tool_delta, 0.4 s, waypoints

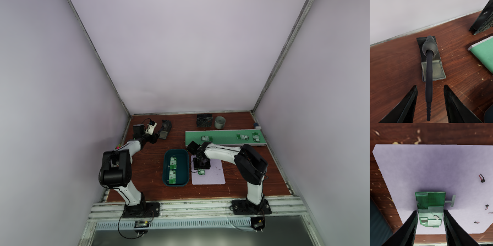R 78 876 336, 0 100 -1, 100 0 2, 44. L -243 796 559, 32 63 71, 91 1 -42, 47. Camera 898, -3 77 64, 100 3 0

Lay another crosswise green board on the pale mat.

R501498502500501501498 L500500500500500500501
